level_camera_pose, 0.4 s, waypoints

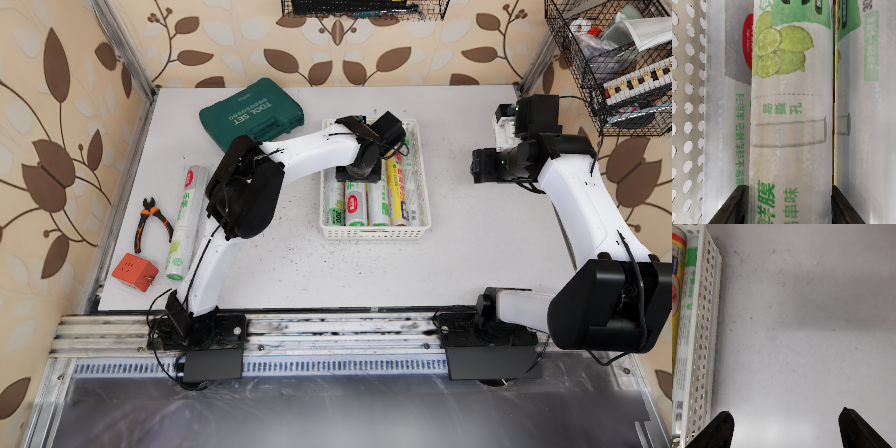R 327 659 496, -1 86 52, 100 0 2, 70. L 47 764 565, -3 90 44, 100 4 -1, 49. Camera 839, 0 88 48, 100 0 0
R582665374499586552600500502070 L512691391497590544600504499049

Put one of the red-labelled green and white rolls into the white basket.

R582665374499586551600500501070 L512690392499589545600501499062
